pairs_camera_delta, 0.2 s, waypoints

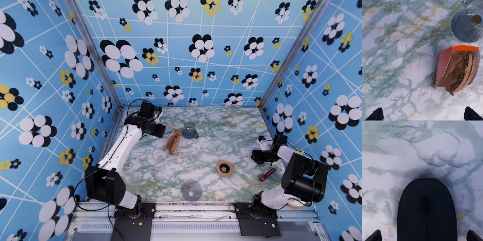R 488 229 925, -2 34 94, 100 -4 3, 80. L -135 52 826, 18 18 97, 94 27 -22, 80. Camera 895, 0 -62 -78

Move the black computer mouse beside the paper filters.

R: position x=+3 y=+1 z=+11 rotation rx=+0.3 ry=+0.8 rz=-0.2 grip=-1 | L: grip=+1
